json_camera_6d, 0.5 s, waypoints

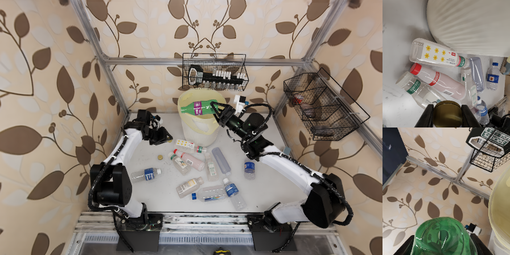R 94 -88 675, -73 -64 25, 12 24 96, 56. L -121 61 840, 58 23 78, 79 -37 -49, 29. Camera 883, 0 -63 -77
{"right": {"position": [0.094, -0.088, 0.675], "rotation": [0.673, -0.734, 0.095, 0.121, 0.236, 0.964], "gripper": 0.056}, "left": {"position": [-0.121, 0.061, 0.840], "rotation": [-0.173, -0.901, 0.398, 0.793, -0.367, -0.486], "gripper": 0.029}}

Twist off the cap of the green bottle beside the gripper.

{"right": {"position": [0.062, -0.166, 0.808], "rotation": [0.177, -0.887, -0.426, 0.817, -0.109, 0.566], "gripper": 0.030}, "left": {"position": [-0.181, 0.087, 0.988], "rotation": [0.572, -0.639, 0.514, 0.820, 0.435, -0.372], "gripper": 0.014}}
